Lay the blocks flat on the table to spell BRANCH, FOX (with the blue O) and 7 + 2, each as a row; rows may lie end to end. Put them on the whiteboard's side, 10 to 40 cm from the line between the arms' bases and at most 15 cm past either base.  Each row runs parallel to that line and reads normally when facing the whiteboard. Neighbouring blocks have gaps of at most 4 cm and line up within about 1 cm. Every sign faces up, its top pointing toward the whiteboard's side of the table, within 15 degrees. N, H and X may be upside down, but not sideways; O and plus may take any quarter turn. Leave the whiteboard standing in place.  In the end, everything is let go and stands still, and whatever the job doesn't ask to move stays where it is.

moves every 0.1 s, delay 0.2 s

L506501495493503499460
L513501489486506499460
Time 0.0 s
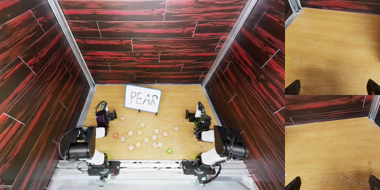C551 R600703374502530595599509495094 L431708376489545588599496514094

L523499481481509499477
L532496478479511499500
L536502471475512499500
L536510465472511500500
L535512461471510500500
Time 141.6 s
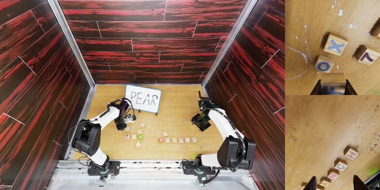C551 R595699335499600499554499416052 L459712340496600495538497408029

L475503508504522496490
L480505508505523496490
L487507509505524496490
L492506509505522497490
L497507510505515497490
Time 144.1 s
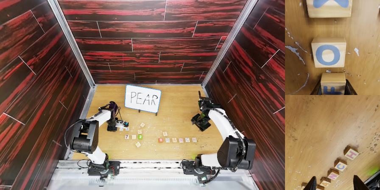C551 R595699335499600499554499416052 L446723342499600499500499400029

L500498501
L500499501
L500498502
L500499502
L500499501
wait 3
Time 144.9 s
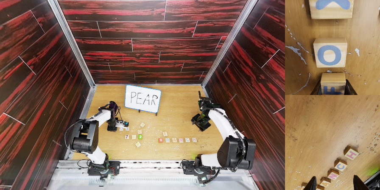C551 R595699335499600499554499416052 L446723342499600499500499400029

L500499500500500500514
L500499500500500500513
L500499500500500500512
hold
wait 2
L500485500500496500500
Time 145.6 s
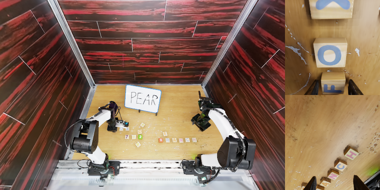C551 R595699335499600499554499416052 L446723342499600499500499400041

L500470500500493500500
L495466497500486500511
L490470492500480500511
L479476482497476500506
L473477477496474500500
L469473478497474500500
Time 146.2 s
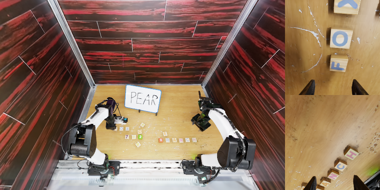C551 R595699335499600499554499416052 L444713344500600502512502401051

L469470479498474500500
L471471480498475499500
L472473479498475499500
L483483484497483499500
L494492489497491499500
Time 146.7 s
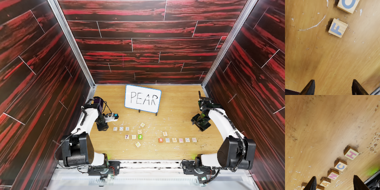C551 R595699335499600499554499416052 L429701337499600502547502412051

L501498493497496499500
L502500496
L502500498
L502500499
hold
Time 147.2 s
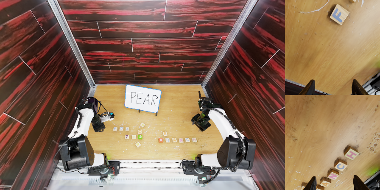C551 R595699335499600499554499416052 L427698334500600499553500415051

hold
hold
hold
hold
hold
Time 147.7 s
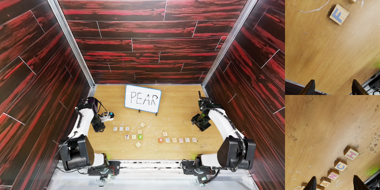C551 R595699335499600499554499416052 L427698334500600499555499416051

hold
hold
hold
hold
hold
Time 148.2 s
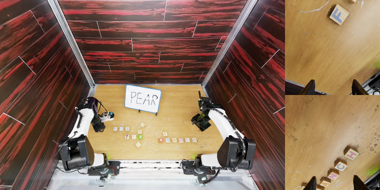C551 R595699335499600499554499416052 L427698334500600499555499416051

hold
hold
hold
hold
hold
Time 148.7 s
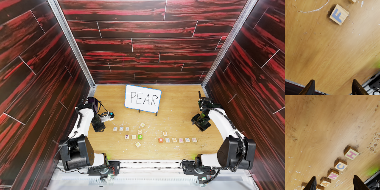C551 R595699335499600499554499416052 L427698334500600499555499416051

done
